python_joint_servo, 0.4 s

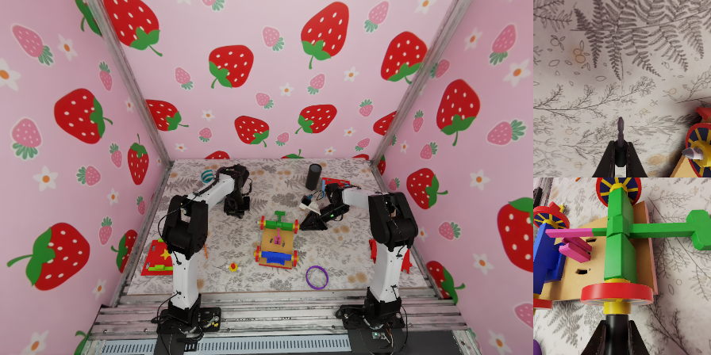R joints 10 118 74 -51 -54 -63, 318 -112 51, -18 80 -58, 88 -13 -45, 19. L joints -21 117 94 -64 5 -21, 366 155 65, 0 -10 -99, 1 -99 10, 10. Camera -132 66 863, 67 -2 -74, -2 -100 1
right.servo_j([0.178, 2.063, 1.286, -0.883, -0.944, -1.097])
right.gripper.move(0.019)
left.servo_j([-0.360, 2.050, 1.638, -1.120, 0.091, -0.364])
left.gripper.move(0.010)

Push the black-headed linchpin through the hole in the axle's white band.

right.gripper.move(0.000)
left.servo_j([-0.273, 1.947, 1.482, -1.041, 0.439, -0.234])
left.gripper.move(0.000)
